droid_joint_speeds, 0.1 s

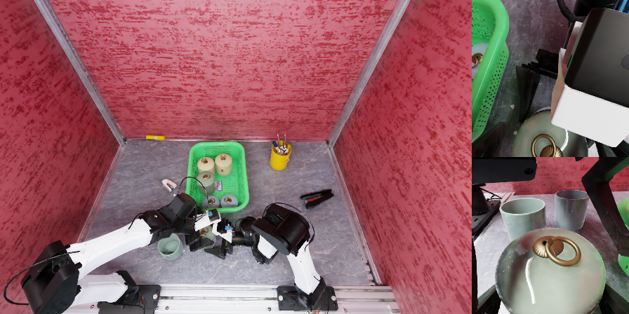R joints 45 121 24 81 -39 -8, 193 42 51, 8 97 -22, 100 -8 -1, 88. L joints -41 76 42 -22 21 26, 203 46 106, 16 -61 -78, -96 -26 1, 88. Camera -96 -51 923, 62 0 -78, 1 -100 1

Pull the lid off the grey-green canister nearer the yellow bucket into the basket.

[0.09, 0.01, 0.05, -0.03, 0.08, 0.03, 0.00, 0.07, -0.08, 0.00, -0.14, 0.03, 0.07, 0.00]
